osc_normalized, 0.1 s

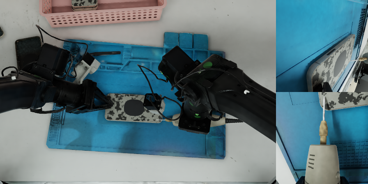R 193 -139 68, -6 -4 -100, 98 -21 -5, 35. L 248 69 21, -5 -80 -60, -4 -60 80, 0. Camera -5 -6 859, 32 0 -95, 0 -100 0

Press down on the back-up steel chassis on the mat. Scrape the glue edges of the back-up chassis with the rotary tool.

[0.039, -0.002, 0.013, 0.083, -0.046, -0.016, 1.00, 0.000, 0.000, 0.000, 0.000, 0.000, 0.000, 1.00]
